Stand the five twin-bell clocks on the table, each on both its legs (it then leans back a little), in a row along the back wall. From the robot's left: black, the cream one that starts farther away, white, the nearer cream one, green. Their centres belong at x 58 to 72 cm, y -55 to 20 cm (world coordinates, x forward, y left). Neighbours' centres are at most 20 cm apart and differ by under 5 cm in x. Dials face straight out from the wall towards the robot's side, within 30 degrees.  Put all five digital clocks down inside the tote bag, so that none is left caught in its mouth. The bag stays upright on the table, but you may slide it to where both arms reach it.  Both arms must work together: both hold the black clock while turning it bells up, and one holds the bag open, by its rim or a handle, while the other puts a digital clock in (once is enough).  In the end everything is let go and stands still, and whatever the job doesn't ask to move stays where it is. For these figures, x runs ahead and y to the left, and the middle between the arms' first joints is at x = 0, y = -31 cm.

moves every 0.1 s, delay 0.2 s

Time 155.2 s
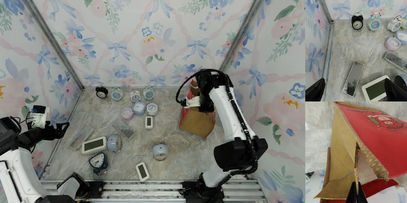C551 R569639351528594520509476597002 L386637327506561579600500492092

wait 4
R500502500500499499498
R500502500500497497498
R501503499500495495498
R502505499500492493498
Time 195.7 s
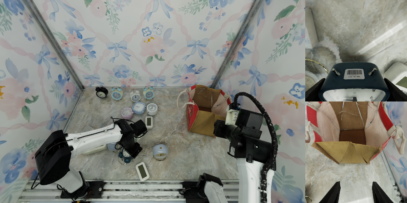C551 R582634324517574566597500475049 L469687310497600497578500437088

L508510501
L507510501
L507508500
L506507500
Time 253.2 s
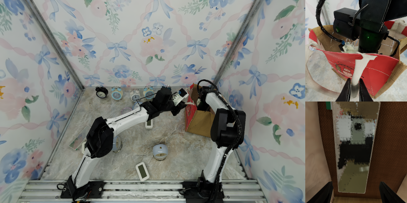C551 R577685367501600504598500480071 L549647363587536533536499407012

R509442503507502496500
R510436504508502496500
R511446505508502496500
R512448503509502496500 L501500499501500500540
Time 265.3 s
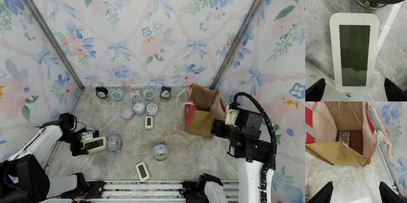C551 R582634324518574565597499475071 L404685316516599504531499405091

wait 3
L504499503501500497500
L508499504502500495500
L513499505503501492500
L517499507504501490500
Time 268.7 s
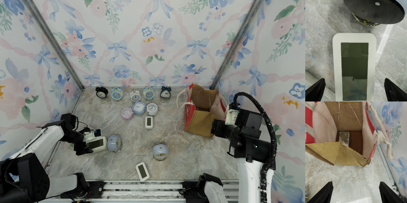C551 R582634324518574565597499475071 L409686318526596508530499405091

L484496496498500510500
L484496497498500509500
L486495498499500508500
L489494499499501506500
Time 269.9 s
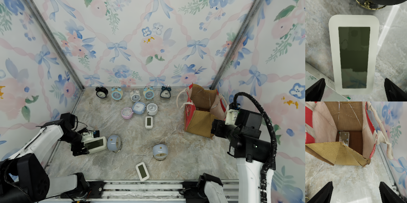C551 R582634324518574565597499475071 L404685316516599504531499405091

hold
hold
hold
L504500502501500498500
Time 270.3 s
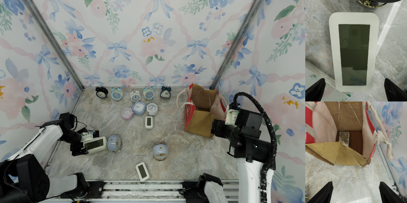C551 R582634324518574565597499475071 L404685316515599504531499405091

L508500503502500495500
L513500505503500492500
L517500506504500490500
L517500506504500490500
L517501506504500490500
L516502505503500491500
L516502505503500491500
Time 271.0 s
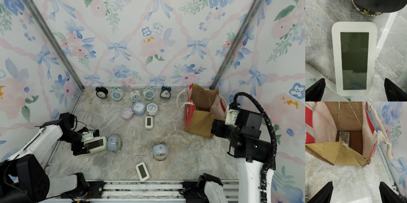C551 R582634324518574565597499475071 L406684317521598506530499405091

L516503504502500491500
L516503503502500492500
L513504502501500493500
L511505500501500494500
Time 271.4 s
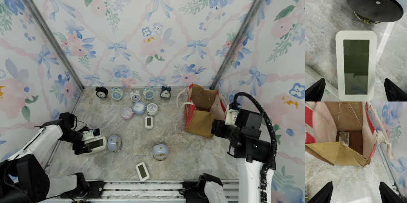C551 R582634324518574565597499475071 L409684318526596509530501405091

L510505500500500495500
L509505499500500496500
L508505499500500496500
L508505499500500496500
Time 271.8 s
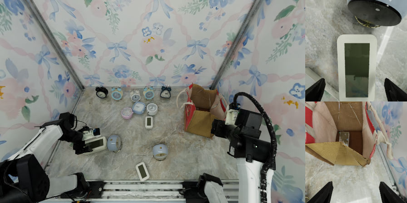C551 R582634324518574565597499475071 L409683319528595510530501405091

L507504499499500497500
L505503500
L503502500
L501502499
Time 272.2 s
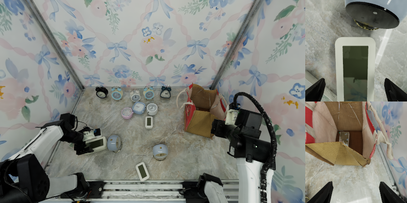C551 R582634324518574565597499475071 L411684319530595510530500405091

L500502499
hold
hold
hold
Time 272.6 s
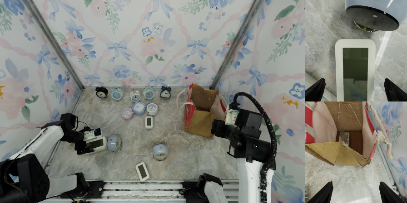C551 R582634324518574565597499475071 L412684319531594510530500405091

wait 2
L496500498499500503500
L492501497499500505500
L487501495498500508500
L484501494497500510500
L483501494497500510500
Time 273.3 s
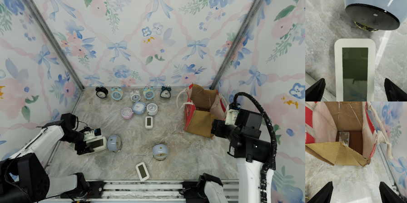C551 R582634324518574565597499475071 L411685318530595509530500405091

L483500493497500510500
L485499494497500508500
L485499494498500508500
L485498494498500509500
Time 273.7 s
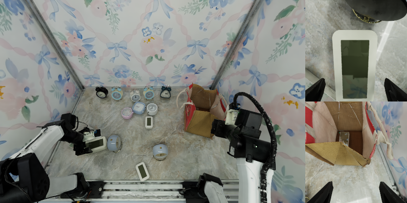C551 R582634324518574565597499475071 L408686317524597507531499405091

L485498495498500509500
L487497495498500507500
L490497496499500505500
L491496497499501504500
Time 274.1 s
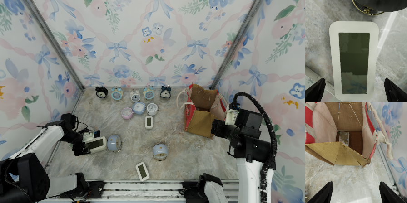C551 R582634324518574565597499475071 L406686316519598505531499405091

L492496498500501504500
L492496498500501504500
L493496499500500503500
L494496499
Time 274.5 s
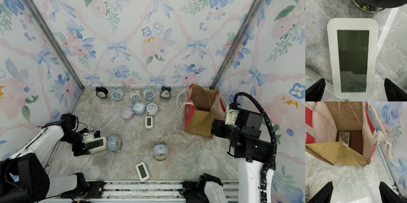C551 R582634324518574565597499475071 L406686316518598504530499405091

L495496501
L497496502
L499497502
hold
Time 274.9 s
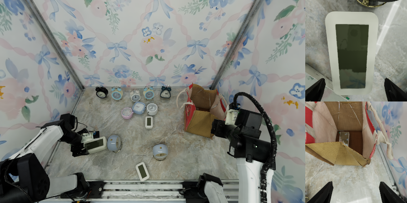C551 R582634324518574565597499475071 L404686315516599503530498405091

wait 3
L500503500
L499505500
L499513501
L499520501
L500521499
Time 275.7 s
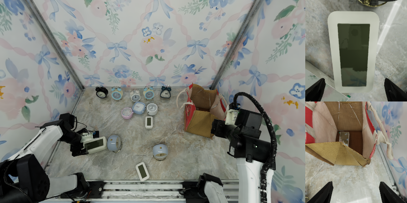C551 R582634324518574565597499475071 L404685316515599504530500405091

L500522498
L500520500
L500520500
L500519499
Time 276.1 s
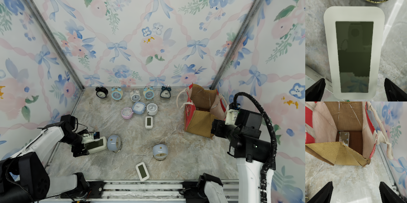C551 R582634324518574565597499475071 L403689316515599505530500405091

L500518498
L500517498
L501518498
L501516498
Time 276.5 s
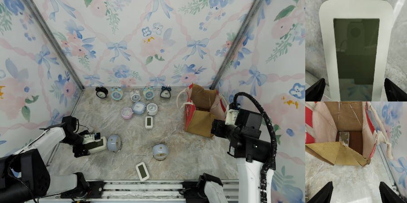C551 R582634324518574565597499475071 L403692316515599505530501405091

L501513497
L501510497
L501509496
L501509496
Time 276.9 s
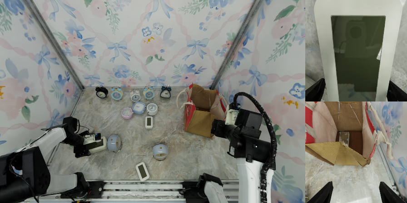C551 R582634324518574565597499475071 L403694317515599506530501405091

L502509495
L501507496
L501504498
hold
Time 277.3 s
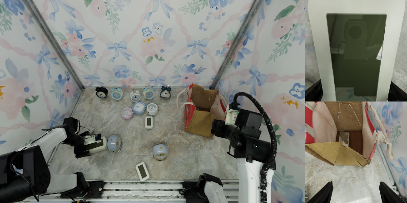C551 R582634324518574565597499475071 L403696316515599505530500405091

hold
hold
hold
L500500499500500500460
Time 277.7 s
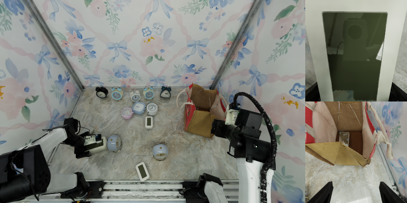C551 R582634324518574565597499475071 L403696316515599505530500405091

L500500499500500500460
L500500499500500500477
L500500500500500500482
L500500500500500500482
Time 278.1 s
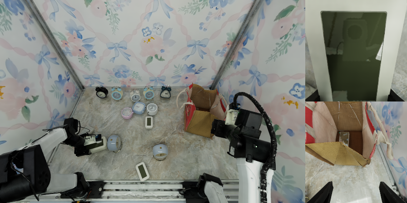C551 R582634324518574565597499475071 L403697316515599505530500405069

L500500500500500500482
L499498500
L498497500
L496489500
L495482500
L497467501
L499453504
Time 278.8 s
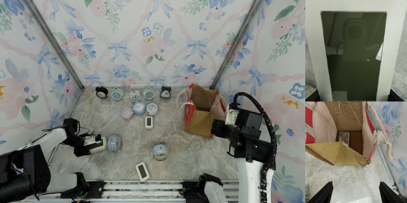C551 R582634324518574565597499475071 L403696315516599504531499405069

L503439507502502501490
L508432505
L516434508499506499490
L523438511497508499490
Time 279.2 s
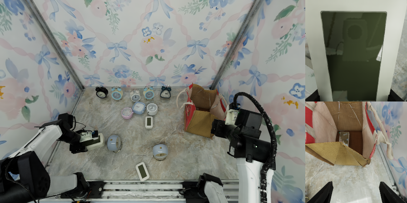C551 R582634324518574565597499475071 L401684318514599506531501405069

L530455515496511499490
L534471518495511498490
L533484516495510499490
L534490518497510499490
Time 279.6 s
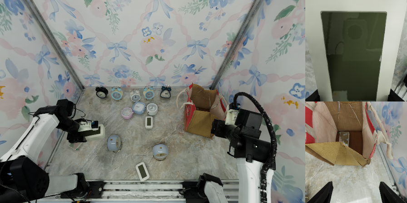C551 R582634324518574565597499475071 L407667325514599506519503402069

L535491522499510499490
L538492525500511499490
L528493519501508499490
L530494517501507499490
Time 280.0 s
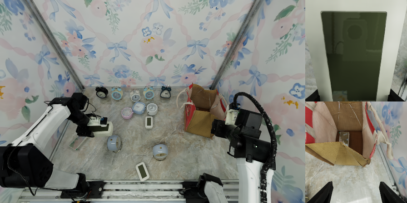C551 R582634324518574565597499475071 L418666331515599500505499400069

L534495516502508499490
L543496521502510499490
L534496516502508499490
L534496516502507499490
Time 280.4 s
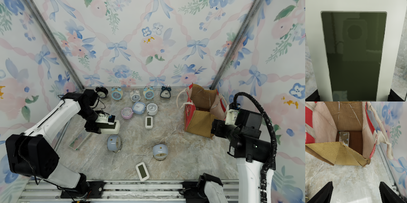C551 R582634324518574565597499475071 L427666336515599497494498400069

L537496515503507499490
L544498516503509499490
L537498512502507499490
L536501510502506499490
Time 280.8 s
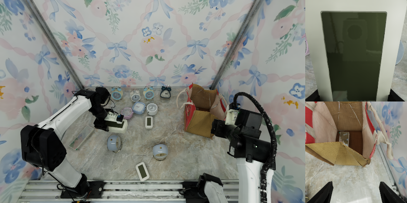C551 R582634324518574565597499475071 L438668340515599495484497401069

L537504510503506499490
L543507511503508498490
L544516509503508498490
L539522509503507498490
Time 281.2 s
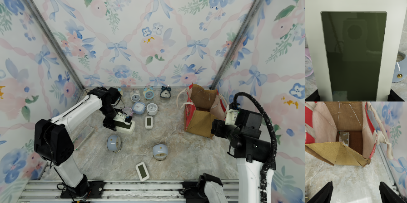C551 R582634324518574565597499475071 L449671341513599493474496403069

L531522508503504498490
L523528507503503498490
L516533504503501498490
L512530503
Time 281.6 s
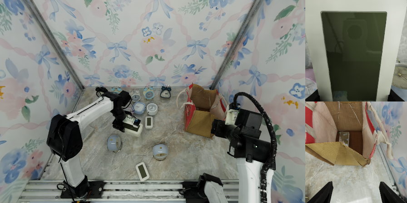C551 R582634324518574565597499475071 L459678343513599492466497406069

L511526505503500498490
L511520508503500498490
L510517507503500498490
L509515505
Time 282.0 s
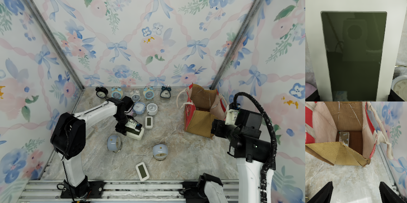C551 R582634324518574565597499475071 L460688342513599492465497406069

L508513503
L508510503
L508509503
L507509502
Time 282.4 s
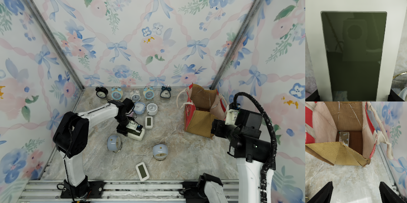C551 R582634324518574565597499475071 L460693343514599493465498406069

L507508502
L507507501
L506506501
L506504501
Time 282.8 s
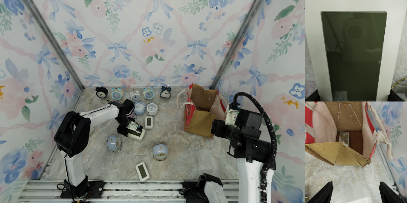C551 R582634324518574565597499475071 L461696343514599493465499406069

L506504500
L505504499
L504504499
L504504498
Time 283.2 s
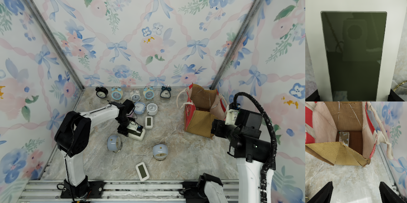C551 R582634324518574565597499475071 L461696344515599494465499406069

L504504498
L504504498
L503503498
L502503498
L501503498
L500503499
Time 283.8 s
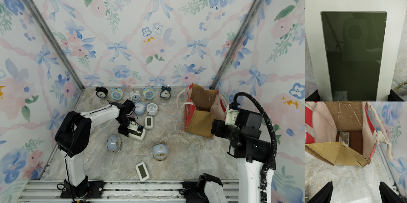C551 R582634324518574565597499475071 L462696343515599494466500406069

L500503499
L500503499
L500503499499500501524
L500503499499500501524
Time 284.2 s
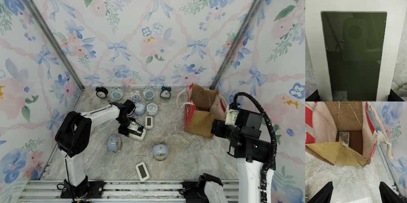C551 R582634324518574565597499475071 L462696343515599494466500406069

L499502499500500500519
L498496502
L498493504
L498493503
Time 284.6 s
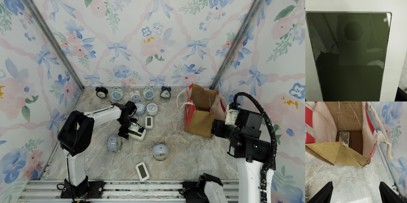C551 R582634324518574565597499475071 L463699342514599492465498406091

L499493503
L500493502
L500490502
L500487503
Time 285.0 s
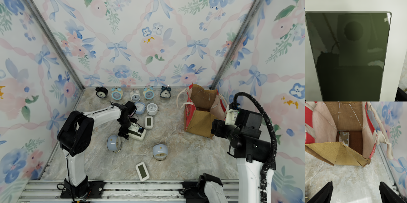C551 R582634324518574565597499475071 L463699342514599493465498406091

L500479502
L500473501
L500462502
L501453503
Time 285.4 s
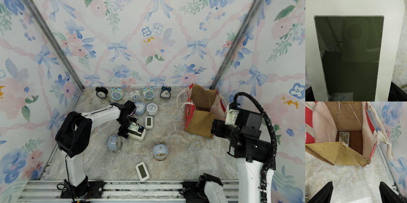C551 R582634324518574565597499475071 L463696342514599494465499406091

L494450503499497500490
L487451502498494501490
L473460502497488503494
L463468503496483504500
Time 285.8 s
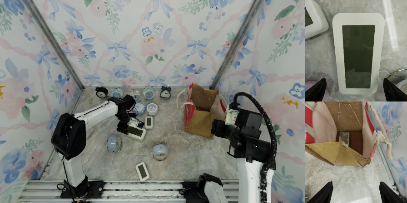C551 R582634324518574565597499475071 L463684345516599497466502406085

L469480501496486503500
L467484503497484503500
L465486504498482503500
L469486505499484503500
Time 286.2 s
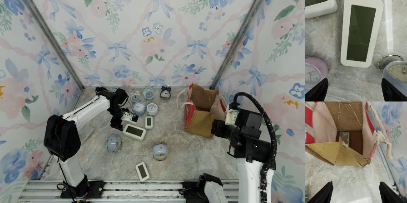C551 R582634324518574565597499475071 L454676346514599496479499402082

L464488505499481503500
L462491503498480504500
L468494501498483503500
L464499499498481503500
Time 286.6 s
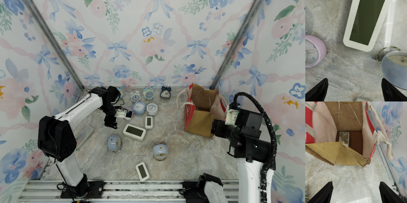C551 R582634324518574565597499475071 L444673348513599498497499400082

L462503496498480503500
L469503497498483503500
L466503500500481503500
L465504500500480503500
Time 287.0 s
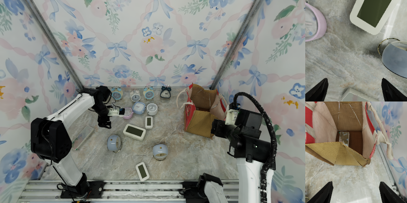C551 R582634324518574565597499475071 L432673348510599498516496401082

L471504499500483503500
L466504499500481503500
L465505498501480503500
L471504497501483503500
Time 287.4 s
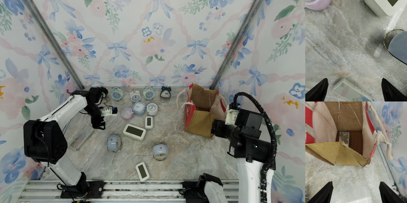C551 R582634324518574565597499475071 L422675347508600498535495406082

L467504495501481503500
L466505495501480503500
L473504496501484503500
L468504493500481503500
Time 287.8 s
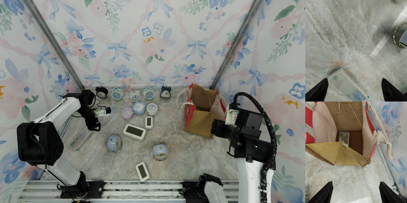C551 R582634324518574565597499475071 L412677345506600498551495414082

L466503491500479504500
L474502493501483503500
L469501490500481503500
L469501488500480503500
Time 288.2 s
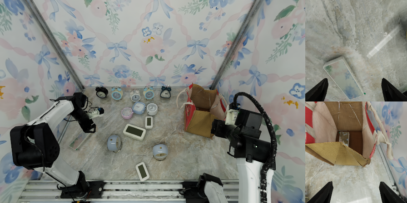C551 R582634324518574565597499475071 L403679341504600498567496426082

L475500490500484503500
L474503489500483503500
L478504490500485503500
L480505490500486503500
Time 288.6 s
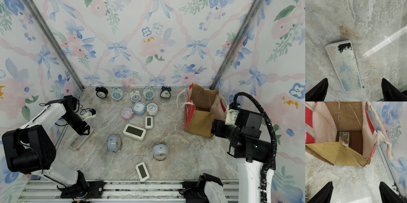C551 R582634324518574565597499475071 L394680337502600498580497440082

L482508492500488503500
L487509496501491503500
L490510498501493502500
L490509500501494502500
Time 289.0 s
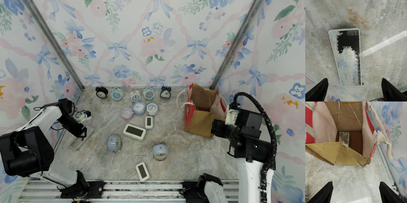C551 R582634324518574565597499475071 L389682333501600497587497450082

L491506501501495502500
L493507502501497502500
L495509502
L496510502
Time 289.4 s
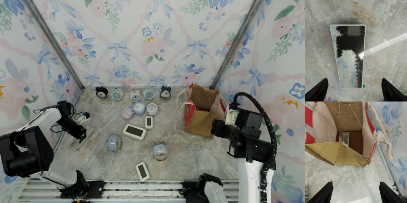C551 R582634324518574565597499475071 L387685332501600497589498455082

L496509501
L496507502
L496505501
L496504501
